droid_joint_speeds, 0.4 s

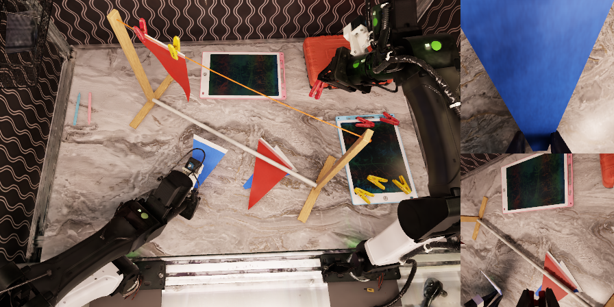R joints 7 100 112 -72 -22 23, 400 -197 285, 41 42 -81, -8 -86 -50, 14. L joints -43 65 24 -13 -7 -9, 214 133 46, 50 -30 -81, -52 -85 0, 24. Camera -7 29 866, 37 -1 -93, -4 -100 -1

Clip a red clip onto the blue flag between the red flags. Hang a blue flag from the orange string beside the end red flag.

[0.18, -0.04, 0.08, 0.14, -0.03, -0.21, 1.00, 0.04, -0.06, -0.28, 0.75, -0.01, 0.14, 0.91]
